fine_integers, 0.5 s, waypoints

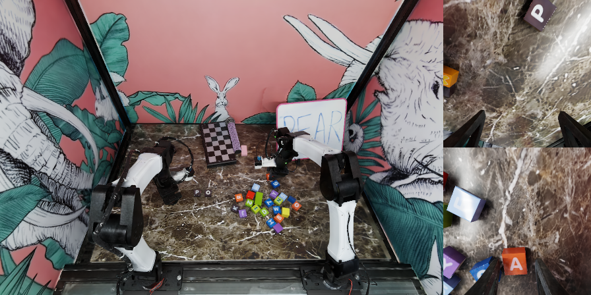R 408 -155 29, -3 29 -96, 100 3 -2, 43. L 281 280 84, -1 1 -100, -85 -53 1, 92. Camera -123 87 863, 64 -2 -77, -1 -100 2
40799,-15506,2924,-20254,-20794,-2718,4344,28091,28009,8378,27490,-15206,-165,9179

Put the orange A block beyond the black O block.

40793,-15491,2924,-20242,-20804,-2716,4404,25040,41561,9793,30689,-5945,1262,9289
